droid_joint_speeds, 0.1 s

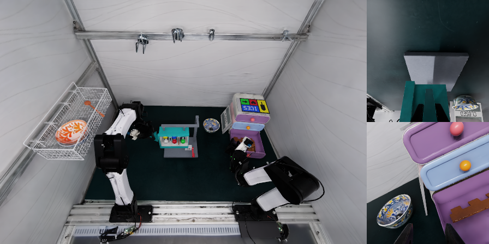R joints 27 88 13 67 40 29, 344 -253 133, 96 -24 -13, -27 -88 -39, 37. L joints -2 110 97 -76 24 -92, 364 228 144, -1 -42 -91, 100 0 -2, 10. Camera -125 64 865, 64 -2 -76, -1 -100 1

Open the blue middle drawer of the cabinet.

[-0.35, 0.07, 0.08, -0.03, -0.39, -0.40, 0.57, 0.00, 0.00, 0.00, 0.00, 0.00, 0.00, 1.00]
